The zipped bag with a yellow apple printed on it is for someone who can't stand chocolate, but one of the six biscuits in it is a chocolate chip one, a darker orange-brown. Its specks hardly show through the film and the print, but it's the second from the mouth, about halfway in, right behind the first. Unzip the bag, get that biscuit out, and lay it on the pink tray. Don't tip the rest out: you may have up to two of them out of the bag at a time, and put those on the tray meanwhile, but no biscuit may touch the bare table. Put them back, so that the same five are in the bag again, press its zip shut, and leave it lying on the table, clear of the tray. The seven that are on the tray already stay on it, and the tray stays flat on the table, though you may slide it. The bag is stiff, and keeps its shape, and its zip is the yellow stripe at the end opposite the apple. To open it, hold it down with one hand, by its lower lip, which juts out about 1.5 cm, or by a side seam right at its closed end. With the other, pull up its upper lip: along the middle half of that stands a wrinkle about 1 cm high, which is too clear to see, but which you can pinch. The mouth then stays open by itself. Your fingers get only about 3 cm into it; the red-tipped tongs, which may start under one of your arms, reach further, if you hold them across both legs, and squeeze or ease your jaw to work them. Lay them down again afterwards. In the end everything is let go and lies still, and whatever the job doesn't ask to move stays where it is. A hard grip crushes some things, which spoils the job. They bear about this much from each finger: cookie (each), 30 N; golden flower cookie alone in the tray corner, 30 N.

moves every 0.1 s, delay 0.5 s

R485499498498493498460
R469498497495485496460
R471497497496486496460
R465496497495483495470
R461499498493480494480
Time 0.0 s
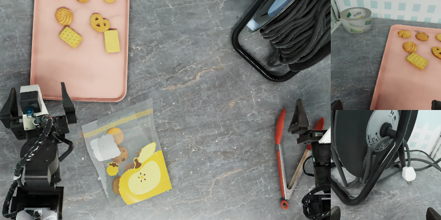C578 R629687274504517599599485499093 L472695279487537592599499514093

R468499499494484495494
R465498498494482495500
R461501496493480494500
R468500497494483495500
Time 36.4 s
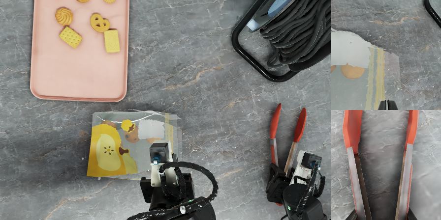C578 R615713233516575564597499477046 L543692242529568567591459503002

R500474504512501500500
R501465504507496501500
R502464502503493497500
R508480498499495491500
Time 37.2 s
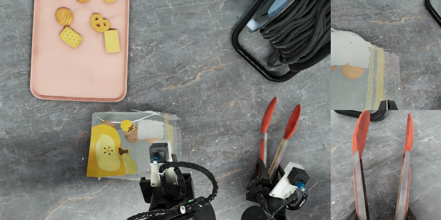C578 R605704238518550584596511473046 L543692242528569567591460503002

R508505497497500494500
R507505497498500496500
R505504497498500497500
R504503498
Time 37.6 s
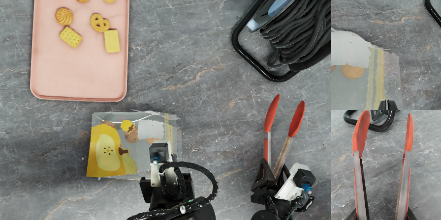C578 R606701237518550584597505476046 L543692242528569567591460503002

R503503498
R502502499
hold
hold
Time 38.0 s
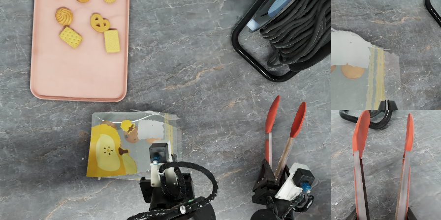C578 R607702237520551584597501476046 L543692242528569567591460503002

hold
hold
hold
hold
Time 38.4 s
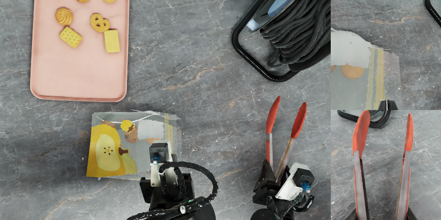C578 R608702237521552583597500476046 L543692242528569567591460503002

hold
R497498503500492500495
R495496505499484499495
R492493508498477498500
R485491510498471497500
R481492510497468495500
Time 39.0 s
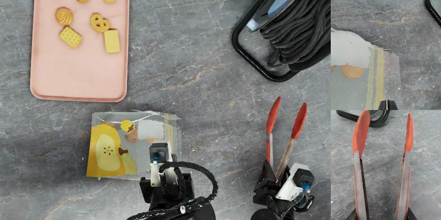C578 R608703236521552583597499476046 L543692242528569567591460503002

R478493508497465495500
R476493507497463495500
R474492507498462496500
R473492506498461497500
